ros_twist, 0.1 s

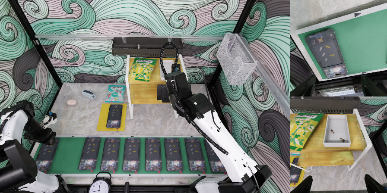R 356 -180 369, 85 0 -53, 0 -100 1, 92. L 219 419 137, -1 -1 -100, -26 -96 1, 75. Camera -130 -60 887, 65 -1 -76, 0 -100 1

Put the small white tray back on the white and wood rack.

right_twist: {linear: {x: 0.001, y: 0.003, z: -0.005}, angular: {x: 0.00, y: 0.00, z: 0.00}}
right_gripper: {position: 0.092}
left_twist: {linear: {x: 0.000, y: 0.000, z: 0.000}, angular: {x: 0.00, y: 0.00, z: 0.00}}
left_gripper: {position: 0.076}
